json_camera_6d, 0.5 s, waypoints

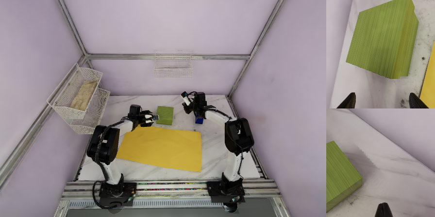R 150 -30 982, -48 -17 86, 73 -62 29, 0. L -84 67 964, 57 -6 82, 13 99 -2, 64. Camera 885, 1 -63 -78
{"right": {"position": [0.150, -0.030, 0.982], "rotation": [-0.486, -0.768, -0.419, 0.730, -0.619, 0.289], "gripper": 0.000}, "left": {"position": [-0.084, 0.067, 0.964], "rotation": [0.812, -0.116, -0.571, 0.128, 0.992, -0.021], "gripper": 0.064}}

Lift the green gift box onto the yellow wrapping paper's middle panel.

{"right": {"position": [0.126, 0.032, 1.024], "rotation": [-0.551, -0.648, -0.526, 0.595, -0.747, 0.297], "gripper": 0.000}, "left": {"position": [-0.086, 0.051, 1.013], "rotation": [0.627, -0.349, -0.696, -0.028, 0.883, -0.468], "gripper": 0.064}}
